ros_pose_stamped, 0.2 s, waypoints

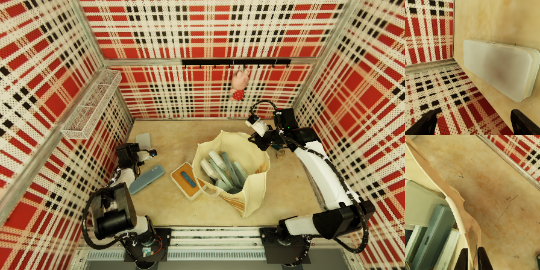R 346 -167 293, 51 47 -72, 74 -67 8, 9. L 393 420 128, 83 15 -54, -52 -15 -84, 74. Camera -118 57 886, 63 0 -77, 0 -100 -1
right_pose: {position: {x: 0.3456, y: -0.1666, z: 0.2931}, orientation: {x: -0.842, y: -0.390, z: -0.354, w: 0.115}}
right_gripper: {position: 0.0090}
left_pose: {position: {x: 0.3929, y: 0.4203, z: 0.1282}, orientation: {x: -0.687, y: 0.544, z: -0.317, w: 0.362}}
left_gripper: {position: 0.0736}

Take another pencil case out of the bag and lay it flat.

right_pose: {position: {x: 0.3456, y: -0.1668, z: 0.2934}, orientation: {x: -0.841, y: -0.392, z: -0.353, w: 0.121}}
right_gripper: {position: 0.0000}
left_pose: {position: {x: 0.3542, y: 0.3321, z: 0.1728}, orientation: {x: -0.810, y: 0.444, z: -0.314, w: 0.221}}
left_gripper: {position: 0.0734}
